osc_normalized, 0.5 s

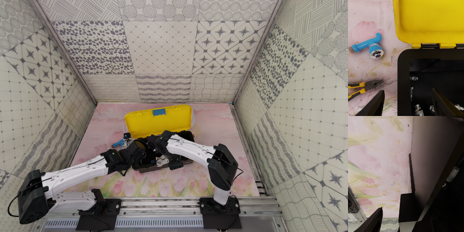R 193 -94 126, 12 -29 -95, 98 21 6, 66. L 247 150 133, 68 6 -73, 15 -99 6, 67. Camera -120 -70 884, 63 -1 -77, -1 -100 0

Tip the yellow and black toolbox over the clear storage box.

[0.001, -0.016, -0.041, 0.022, 0.011, 0.003, -0.45, 0.014, 0.014, -0.073, 0.000, 0.000, 0.000, -0.46]
